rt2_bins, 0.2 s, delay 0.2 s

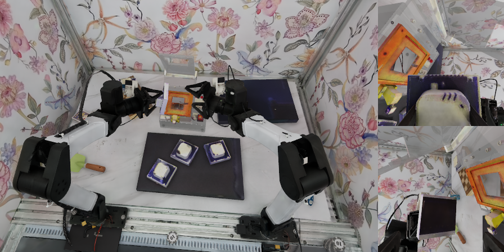R 397 -5 232, 45 86 -23, 0 -25 -97, 93. L 396 125 215, 61 -74 -27, 12 -25 96, 52. Camera -149 -29 865, 55 4 -83, 7 -100 1

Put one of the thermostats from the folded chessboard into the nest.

0 129 132 128 134 130 128 0 127 124 129 122 127 128 161
